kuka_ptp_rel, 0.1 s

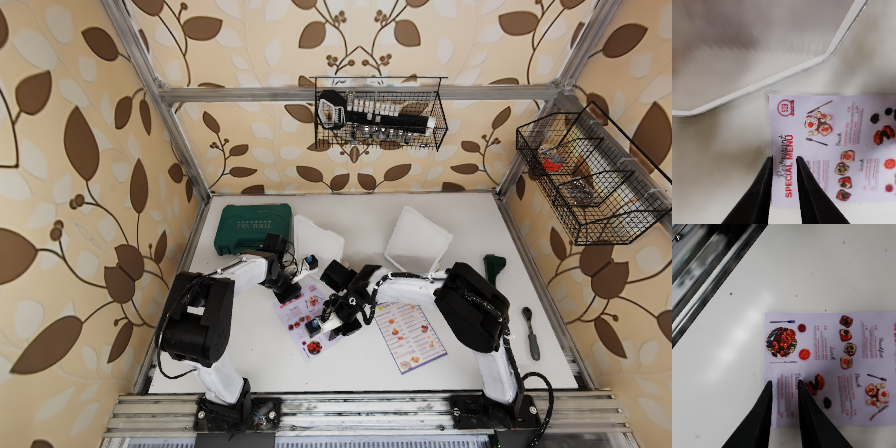R joints 54 120 80 -36 -26 -65, 189 88 32, -24 45 -86, 84 54 4, 26. L joints -13 98 54 -34 14 43, 313 191 33, 16 -30 -94, -84 -54 3, 25. Camera -125 62 885, 63 0 -77, -1 -100 -1

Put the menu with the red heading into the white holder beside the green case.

R: GRIP(26.0)
L: GRIP(26.0)
